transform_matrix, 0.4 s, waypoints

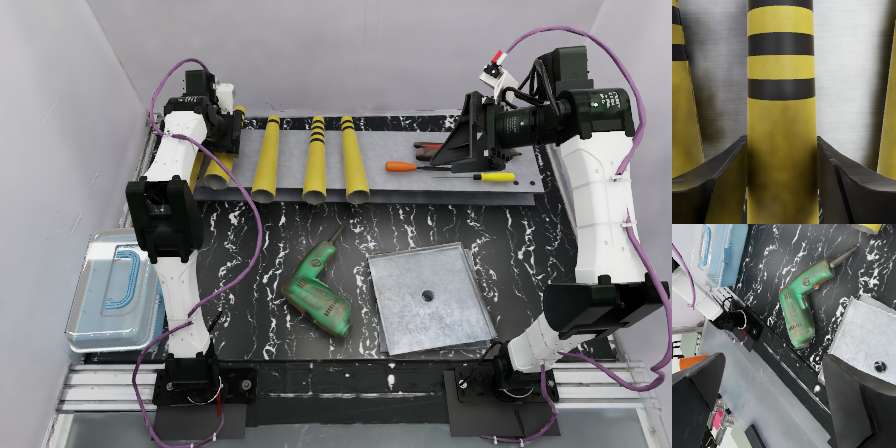R 293 -153 367, 30 78 -55, 36 -63 -69, 72. L 535 309 111, 52 -5 -85, -9 -100 1, 46. Camera -174 33 940, 51 1 -86, 0 -100 -1
right matrix: 0.882 0.359 0.304 0.293 -0.014 -0.626 0.780 -0.153 0.471 -0.693 -0.547 0.367; gripper: 0.072
left matrix: 0.848 -0.088 0.522 0.535 -0.073 -0.996 -0.051 0.309 0.525 0.005 -0.851 0.111; gripper: 0.046

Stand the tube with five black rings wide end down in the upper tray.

right matrix: 0.883 0.358 0.304 0.293 -0.015 -0.626 0.780 -0.153 0.469 -0.693 -0.548 0.367; gripper: 0.073
left matrix: 0.797 -0.112 0.594 0.513 -0.100 -0.994 -0.054 0.296 0.596 -0.016 -0.803 0.201; gripper: 0.000
